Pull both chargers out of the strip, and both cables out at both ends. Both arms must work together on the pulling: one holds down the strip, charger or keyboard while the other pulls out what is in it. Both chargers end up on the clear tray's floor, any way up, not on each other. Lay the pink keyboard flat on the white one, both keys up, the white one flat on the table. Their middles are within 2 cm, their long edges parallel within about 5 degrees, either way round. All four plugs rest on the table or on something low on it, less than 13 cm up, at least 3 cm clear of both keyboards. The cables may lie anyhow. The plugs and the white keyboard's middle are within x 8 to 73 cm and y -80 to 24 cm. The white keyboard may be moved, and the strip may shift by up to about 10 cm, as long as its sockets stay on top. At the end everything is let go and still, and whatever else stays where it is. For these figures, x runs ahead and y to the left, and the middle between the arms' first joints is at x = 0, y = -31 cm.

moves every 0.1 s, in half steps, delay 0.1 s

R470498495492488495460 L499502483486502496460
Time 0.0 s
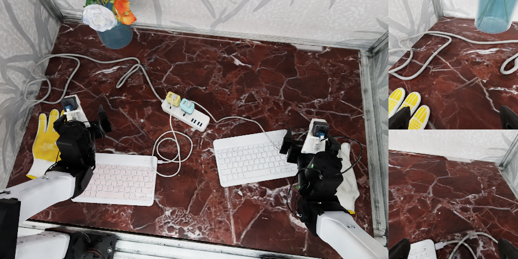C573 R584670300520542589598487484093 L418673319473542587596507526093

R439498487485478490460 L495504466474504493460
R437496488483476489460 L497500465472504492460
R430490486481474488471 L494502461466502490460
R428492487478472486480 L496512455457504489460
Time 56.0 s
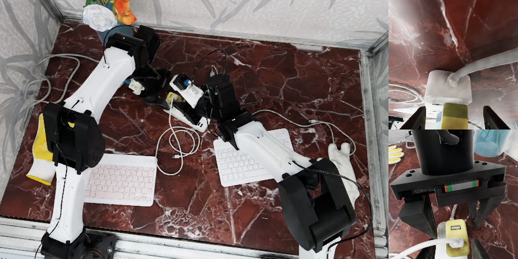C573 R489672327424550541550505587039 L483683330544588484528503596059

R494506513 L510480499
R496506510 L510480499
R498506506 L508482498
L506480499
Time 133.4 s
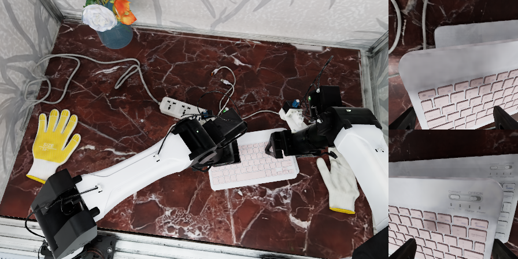C573 R565673286469595497595532508080 L522673282532595500594469514080

R468502487491488532500 L613480542520498468500
R463502484491488532500 L606478542522498469500
R458500480491490532500 L603478540523498467500
R454500480490490531500 L598476539523498467500
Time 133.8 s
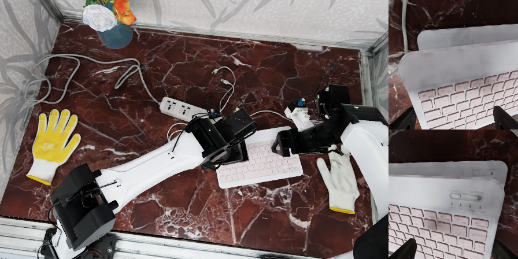C573 R570676287468595497594532511080 L527677283531595500594469516080

R450500478490492531500 L594476539523500467500
R448502477488492530500 L591474539523500467500
R447504476487492532500 L591476539523500467500
R446506473487494532500 L591476539523500467500
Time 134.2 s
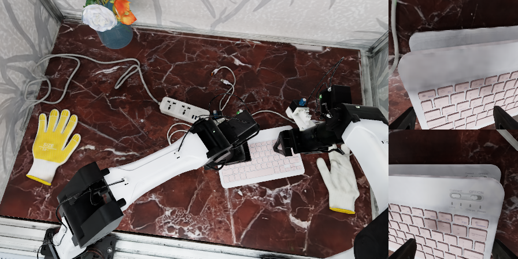C573 R571678288468595497594532512080 L528679283531595501594469517080

R446504470487494532500 L590474538523502467500
R444498469487494532500 L588466537523502467500
R441496467485494531500 L584462535523502467500
R439494466485494531500 L583460534523502467500
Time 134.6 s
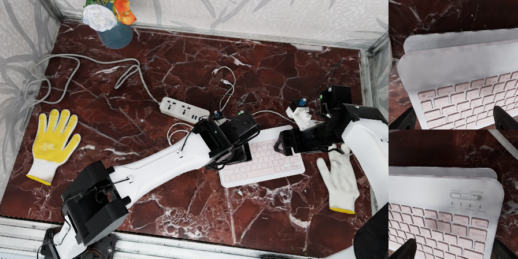C573 R572679289468595498594532513080 L529681284531595501593469517080

R439494466485496531500 L583460534523502467500
R439494466485496531500 L583460534523502467500
R439494466485496531500 L583460534523502467500
R438494463484496533500 L583460534523502467500
R438494463484496533500 L581460533523502467500
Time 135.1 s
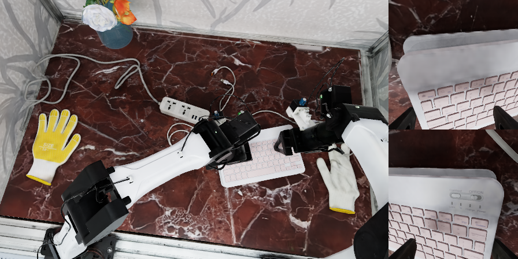C573 R572679289469595499594531513080 L529681284532595501593469517080

R438494463482496531500 L581460533523502467500
R436506459484494533500 L577472542522502469500
R433518453484496533500 L571484552522502469500
R435526454482496531500 L572492551523502467500
R434526458482496531500 L574498552523502467500
R434520465485496531500 L576498548524504466500
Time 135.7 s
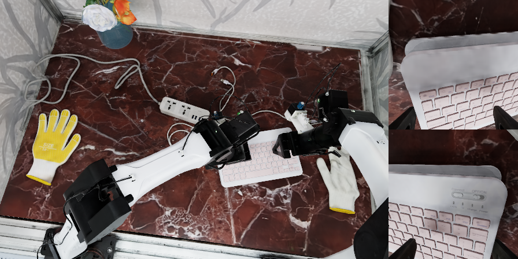C573 R572684288468595498594532513080 L529683285531595501594469518080

R435520464485496531500 L578498545523504467500
R441514462484496528500 L570496540522504469500
R446508466484496525500 L562494537520502472500
R460504470485496519500 L543494532516500482500
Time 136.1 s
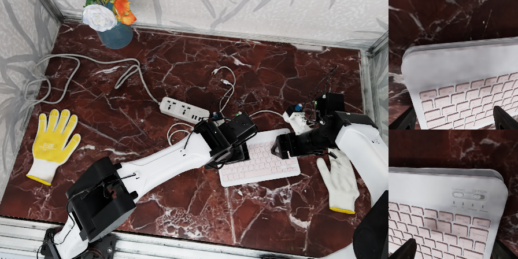C573 R572687288468595499594531513080 L529687285531595501594469517080

R473502471487498513500 L524498525513500491500
R488500471486498508500 L502500515509500501500
R503498473487498501500 L481504507506500509500
R509496475487498501500 L472502506505500508500
R517494477487496501500 L466500505505500508500
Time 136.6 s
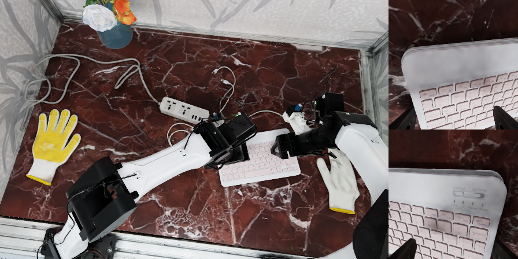C573 R572687288469595499594531513080 L528687285531595501594469517080

R516486479489496502500 L466490505505500508500
R516480482489496502500 L472472506508500505500
R511456479489496502500 L476444511510500504500
R505434477489496502500 L475422510510500504500
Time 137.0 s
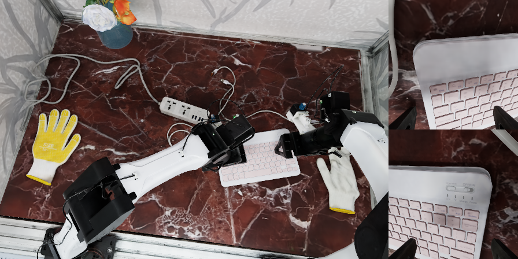C573 R575684289469595498594531513080 L526686283530595500594471517080

R505408477489496502512 L474398512508500505513
R506386475490496501512 L476378515510498504513
R507372471490496501507 L476368515510498504507
R507366467490498501500 L467370510507498504500
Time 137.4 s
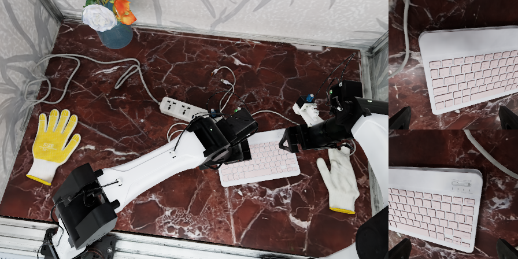C573 R576671291469595499594531514091 L526671284531595501594469516092

R502406459486498503500 L466412509505498508500
R499446454485498502500 L465454506504498509500
R495478452483496504500 L468488506504498512500
R495486459486496503500 L474496507505500510500
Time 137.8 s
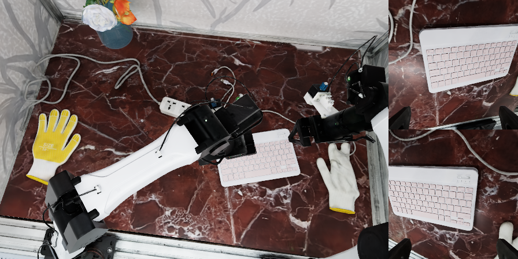C573 R577661291469595498594531513091 L525660284532595501593468517092

R496486469491496504500 L481494511506500509500
R497486472492498502500 L484492514507500507500
R498488477494498501500 L487492513507498504500
R498488485 L490494515506498502500
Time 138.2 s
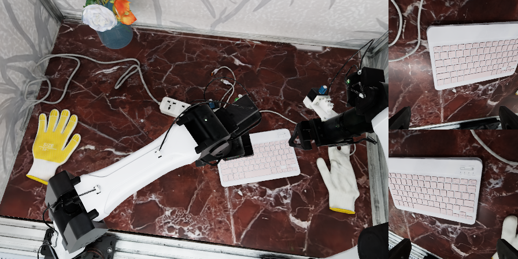C573 R577660287468595494594532513091 L523660283529596500595472516092

R498492492 L495496511
R500498496 L496496507
L499496502
L501496498
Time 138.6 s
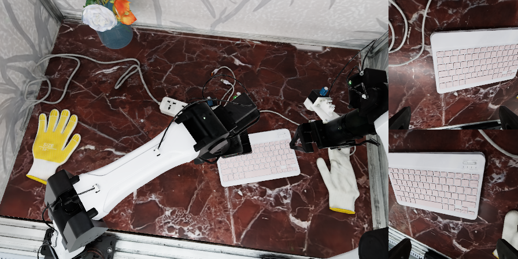C573 R577658286468595493594533513091 L522660285528596502595472516092

L501496498
hold
hold
hold
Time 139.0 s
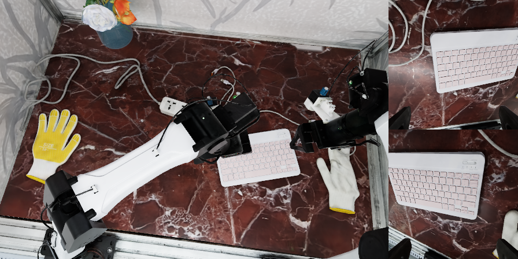C573 R577658286468595493594533513091 L522659285528596503595472516092

hold
hold
hold
hold
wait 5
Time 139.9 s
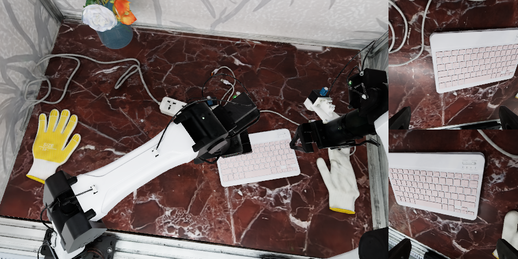C573 R577659286468595493594533513091 L522659285528596503594472516092

hold
hold
hold
hold
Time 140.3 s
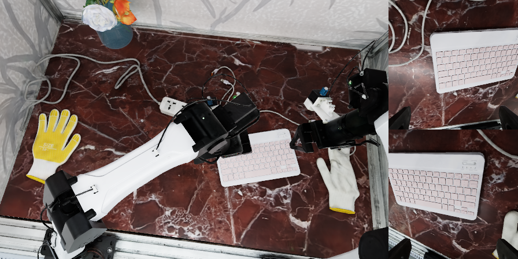C573 R577659286468595493594532513091 L522659285528596503595472516092

done
